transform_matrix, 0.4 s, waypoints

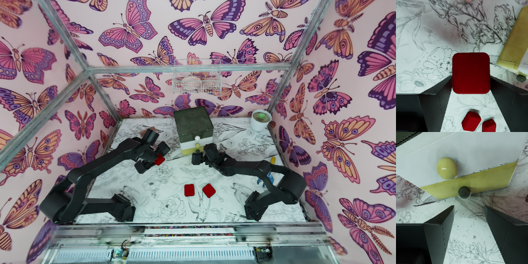R 287 -74 69, 65 39 -65, 20 -92 -35, 45. L 242 169 107, 27 -17 -95, 57 -76 30, 51. Camera -133 -50 799, 63 0 -77, -1 -100 -1
right matrix: 0.735 0.196 0.649 0.287 -0.101 -0.915 0.390 -0.074 0.671 -0.352 -0.653 0.069; gripper: 0.045
left matrix: 0.772 0.574 0.272 0.242 0.625 -0.763 -0.166 0.169 0.113 0.298 -0.948 0.107; gripper: 0.051

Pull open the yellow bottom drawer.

right matrix: 0.731 0.195 0.654 0.291 -0.103 -0.916 0.389 -0.071 0.674 -0.352 -0.649 0.068; gripper: 0.047
left matrix: 0.773 0.573 0.272 0.241 0.624 -0.764 -0.166 0.169 0.113 0.298 -0.948 0.107; gripper: 0.011
